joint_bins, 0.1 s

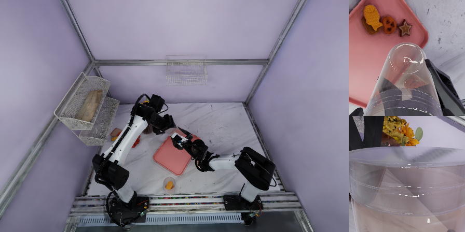R joints 51 100 42 58 12 -31, 331 52 192, 78 63 0, 54 -66 52, 64. L joints -26 97 104 -73 20 -42, 320 87 251, 20 -47 -86, 15 -85 50, 66. Camera -118 67 899, 63 -1 -78, -2 -100 0

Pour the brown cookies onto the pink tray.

128 128 128 128 128 128 139 128 129 129 127 129 135 137
